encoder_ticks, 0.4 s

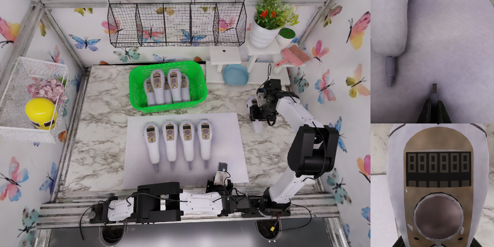R joints -4 107 78 -49 0 -2, 388 -328 66, 21 0 -98, -4 -100 -1, 53. L joints -89 127 84 -36 -46 -77, 127 -122 17, 72 -11 -68, -15 -99 0, 9. Camera -39 40 894, 44 -3 -90, -3 -100 2
2008,3271,2940,1488,2049,2027,53,1039,3494,2999,1635,1527,1178,9

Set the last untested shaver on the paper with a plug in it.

2086,3168,2837,1542,2072,2137,12,1039,3494,2999,1635,1527,1178,0
